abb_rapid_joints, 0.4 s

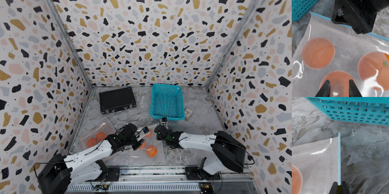R joints 55 90 40 -8 26 46, 257 -67 50, 63 14 -76, 7 -99 -12, 6. L joints -47 65 31 -15 12 12, 180 61 104, 30 -63 -72, -89 -45 2, 23. Camera -105 64 882, 64 -3 -77, -1 -100 2
T_ROB_R: MoveAbsJ [54.6,89.7,39.8,-8.1,26.2,45.6], vmax, fine, tool0;
T_ROB_R: g_MoveTo 5.8;
T_ROB_L: MoveAbsJ [-46.6,64.5,31.0,-15.1,12.3,11.6], vmax, fine, tool0;
T_ROB_L: g_MoveTo 22.6;

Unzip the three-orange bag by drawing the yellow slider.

T_ROB_R: MoveAbsJ [53.3,89.7,39.3,-7.6,19.0,46.4], vmax, fine, tool0;
T_ROB_R: g_MoveTo 26.3;
T_ROB_L: MoveAbsJ [-46.0,64.0,29.5,-17.4,10.5,12.6], vmax, fine, tool0;
T_ROB_L: g_MoveTo 21.9;
